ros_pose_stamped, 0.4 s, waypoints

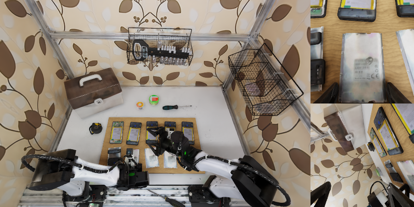R 230 -10 160, 49 82 -28, -44 -4 -90, 90. L 129 86 28, 62 0 -79, 0 -100 0, 71. Camera -123 -33 894, 61 0 -79, 0 -100 1
right_pose: {position: {x: 0.2303, y: -0.0099, z: 0.1598}, orientation: {x: -0.720, y: 0.349, z: -0.052, w: 0.598}}
right_gripper: {position: 0.0905}
left_pose: {position: {x: 0.1291, y: 0.0858, z: 0.0279}, orientation: {x: -0.945, y: 0.001, z: -0.327, w: 0.001}}
left_gripper: {position: 0.0708}

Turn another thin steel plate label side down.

right_pose: {position: {x: 0.2303, y: -0.0099, z: 0.1599}, orientation: {x: -0.719, y: 0.349, z: -0.052, w: 0.598}}
right_gripper: {position: 0.0903}
left_pose: {position: {x: 0.1264, y: 0.0858, z: 0.0251}, orientation: {x: -0.948, y: 0.002, z: -0.318, w: 0.004}}
left_gripper: {position: 0.0645}
